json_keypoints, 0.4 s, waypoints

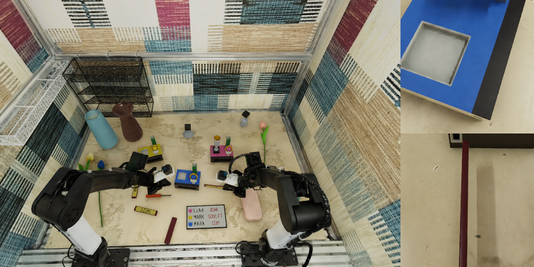R 257 -171 34, 12 66 -74, 99 -16 2, 3. L 285 83 32, 14 -70 -70, -98 -20 0, 0. Camera -116 -60 887, 62 -1 -78, -3 -100 -1
{"right": {"points": [241.8, -251.2, 122.0, 245.2, -169.7, 33.3, 268.2, -173.3, 33.8]}, "left": {"points": [267.8, 166.5, 116.9, 274.8, 80.9, 32.5, 294.3, 84.9, 32.4]}}

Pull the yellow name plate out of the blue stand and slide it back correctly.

{"right": {"points": [239.1, -243.2, 110.6, 240.6, -160.1, 23.5, 260.4, -163.1, 23.3]}, "left": {"points": [269.3, 166.7, 116.6, 276.5, 80.7, 32.6, 296.0, 84.8, 32.5]}}
